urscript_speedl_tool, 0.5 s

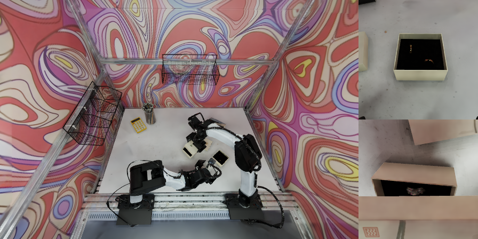R 99 822 425, -23 97 -1, 67 15 -73, 86. L 194 825 285, 66 47 59, 67 0 -74, 91. Camera 907, 0 78 63, 100 0 0

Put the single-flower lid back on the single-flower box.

speedl(in_tool([0.005, 0.002, 0.029, -0.01, 0.00, -0.01]), a=5) # right
rq_move(22) # right
speedl(in_tool([0.000, 0.000, 0.000, 0.00, 0.00, 0.00]), a=5) # left
rq_move(0) # left
